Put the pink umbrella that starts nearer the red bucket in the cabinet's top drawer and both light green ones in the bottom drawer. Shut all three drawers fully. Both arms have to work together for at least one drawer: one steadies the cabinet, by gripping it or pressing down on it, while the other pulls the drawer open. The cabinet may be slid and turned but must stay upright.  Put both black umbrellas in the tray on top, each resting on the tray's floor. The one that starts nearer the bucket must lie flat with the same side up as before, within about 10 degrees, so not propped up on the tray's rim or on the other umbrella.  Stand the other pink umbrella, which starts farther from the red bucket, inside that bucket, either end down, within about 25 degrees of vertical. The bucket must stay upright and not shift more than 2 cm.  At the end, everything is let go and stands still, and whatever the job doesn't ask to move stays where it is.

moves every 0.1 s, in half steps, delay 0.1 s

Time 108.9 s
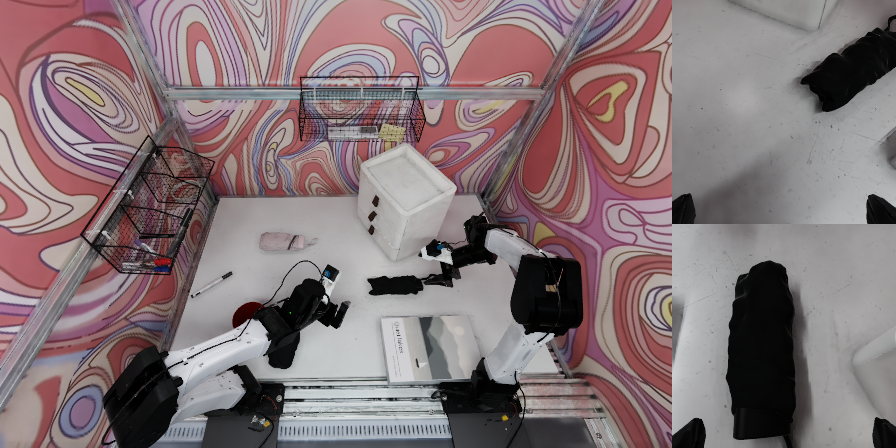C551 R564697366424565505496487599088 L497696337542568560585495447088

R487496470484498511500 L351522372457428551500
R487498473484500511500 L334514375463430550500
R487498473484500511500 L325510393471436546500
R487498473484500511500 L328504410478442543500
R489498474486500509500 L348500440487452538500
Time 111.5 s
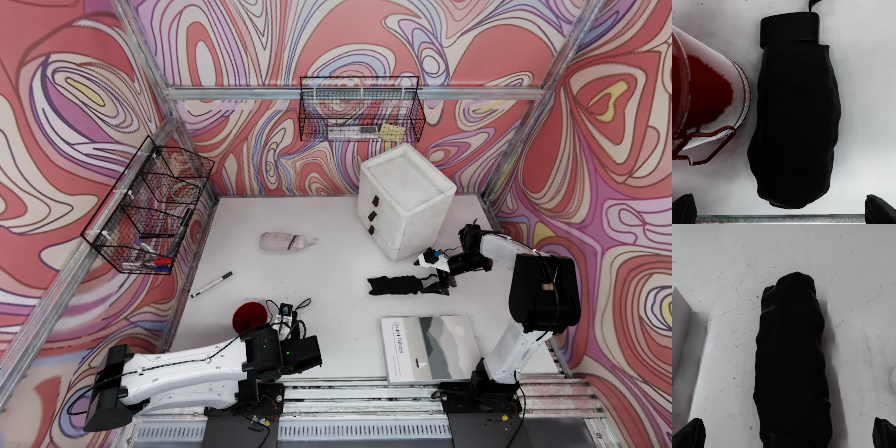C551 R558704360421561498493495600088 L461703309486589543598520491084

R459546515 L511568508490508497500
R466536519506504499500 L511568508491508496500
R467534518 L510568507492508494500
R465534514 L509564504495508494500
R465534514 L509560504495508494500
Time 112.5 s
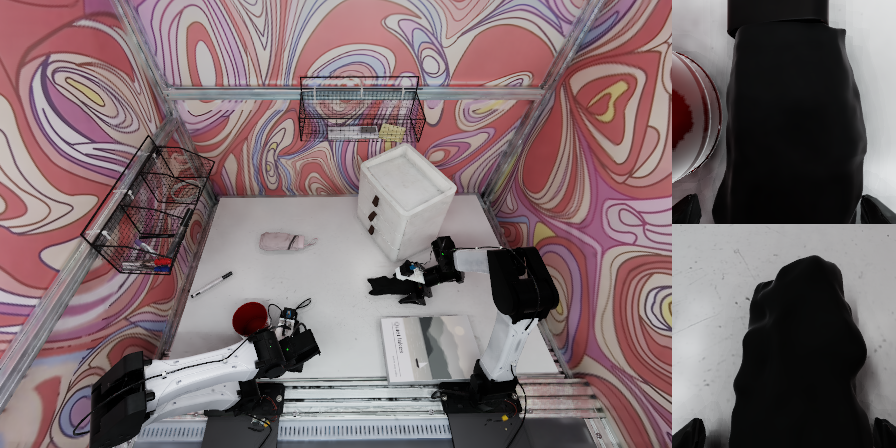C551 R547718361421561498493494600088 L461718312487590542597519488082

R494502508 L503516492494504498500
R496502505 L503512492494502498500
R495502504 L504508495
R496502502 L501504498
hold
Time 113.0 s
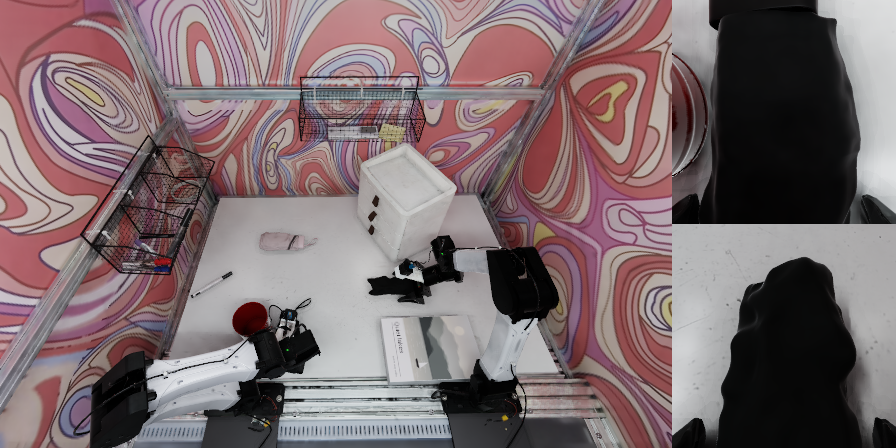C551 R547718362421561499494493600088 L461719312489591540598517487082

hold
hold
hold
hold
R500500500499498502486 L498502499500500500489
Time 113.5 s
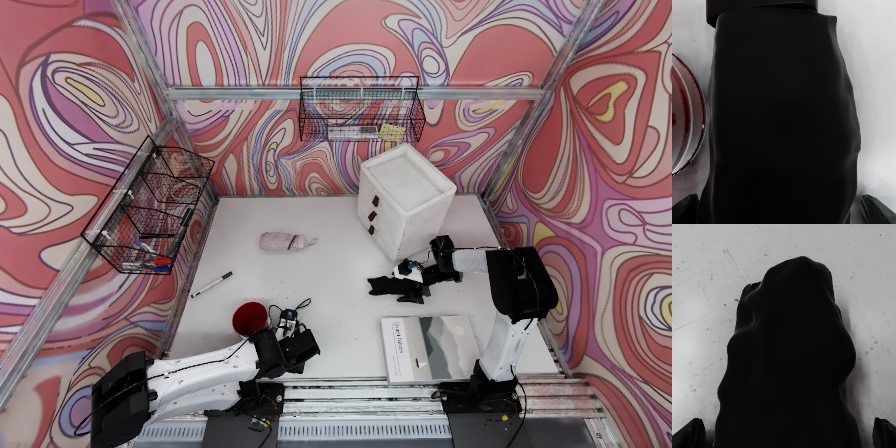C551 R546718362421561499494493600088 L461719312489591539598517487082

R500500500499498502486 L500502500500500500489
R500500500500498500477 L500504500500500500483
R500500500502498501485 L500502500500500500488
R500498500502500501460 L502502501501500498460
R499498502502500501460 L500502500500500500460
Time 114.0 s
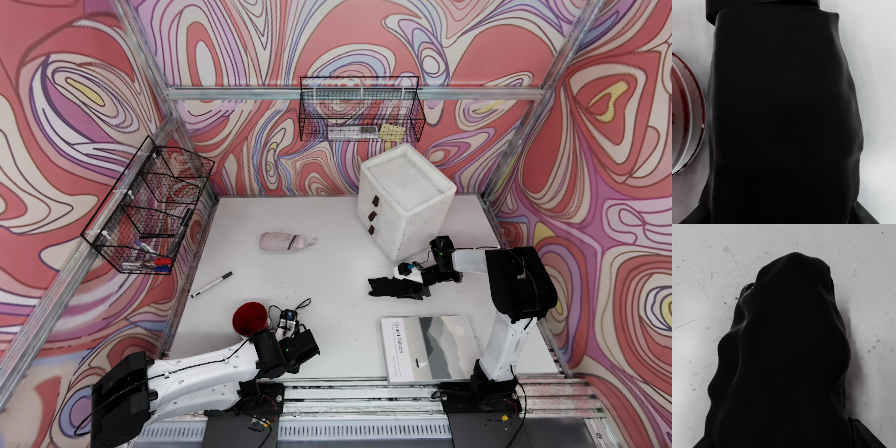C551 R546719362421562499494494600049 L461720311489591539598517487046

R500498503502500501460 L502500501501500498460
R500498503502500501460 L502500501500500500460
R500498503502500501460 L502500501500500500460
R499498502502500501460 L500500500500500500460
R499462504506500502490 L508476496
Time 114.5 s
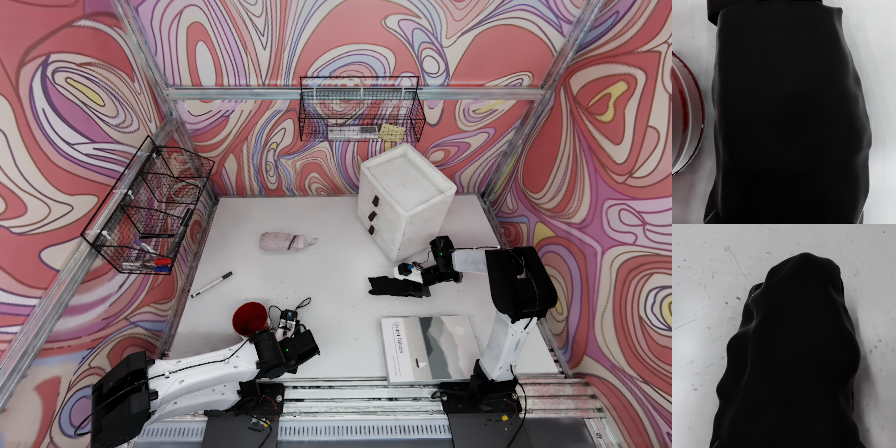C551 R546719362421562499494494600045 L461720311489591539598517487041

R498428506509500502490 L516454492
R502386504509500502490 L524424488
R502350507510502503490 L532400487
R525336503509510504490 L532402497503494500490
R550342490504518505490 L525414506503490502490
R583350479496528505490 L538442543501484506490
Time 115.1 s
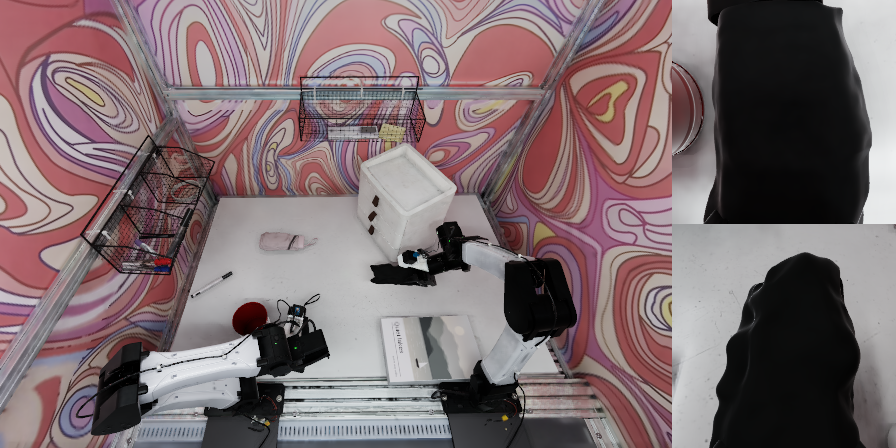C551 R549697363421561505497488599044 L469705310492592539598515484041

R599352477495536506490 L556460576502482504490
R598348478498536506490 L581474615504480501490
R589346477500536507490 L603482636506484495490
R562356494496532509490 L618482650508486489490
R538368509492530511490 L624480655510486487490
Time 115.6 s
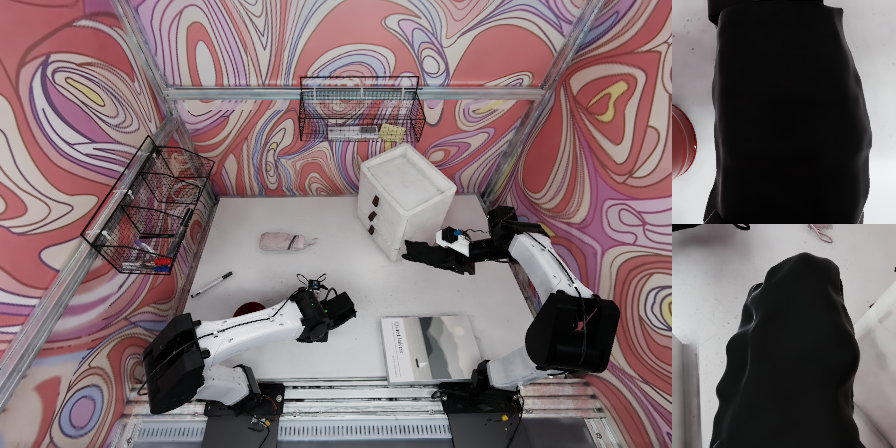C551 R571670364426561527524487596044 L482703329481592533598521499041

R501372533492526511490 L614482642510488490490
R473374553490526513490 L600484627509488492490
R446384580492530511490 L573484594508492493490
R430394595492534511490 L552484571505492496490
R427418615494546511490 L524484538503496500490
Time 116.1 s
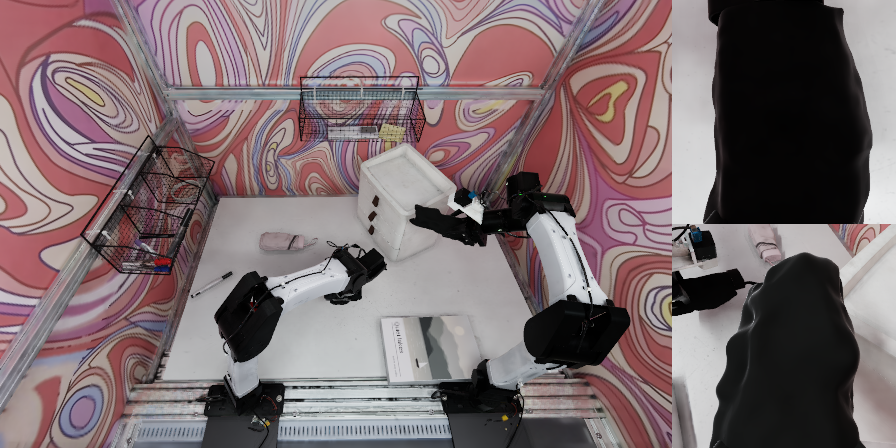C551 R568650374427559534536490593044 L500703352483592534598516507041

R433432634500558510490 L512484521
R443460654503574510490 L501486506
R448472671510586510490 L499486504
R460478672516592512490 L502486507
R469474669522594511490 L503486510
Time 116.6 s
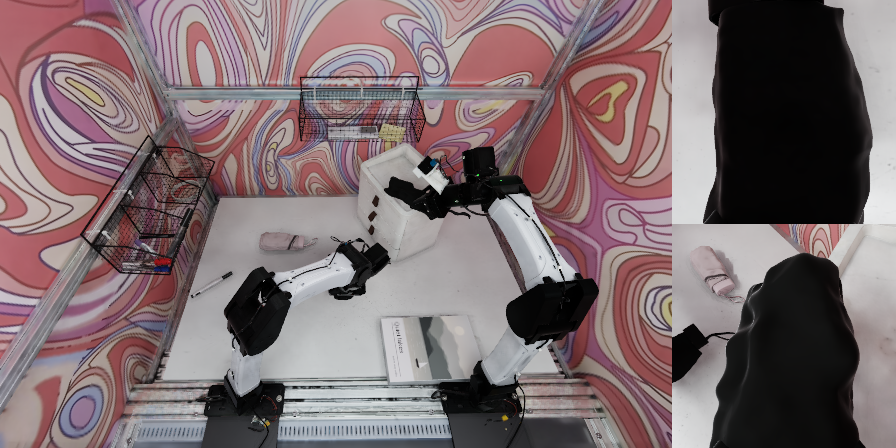C551 R550651398442564551565498576044 L502703354482592534598516508041

R484456645526582512490 L503488510
R497440622532570511490 L501492506
R510434584530550513490 L498498503
R516434556527534510490
R511426538527520510490
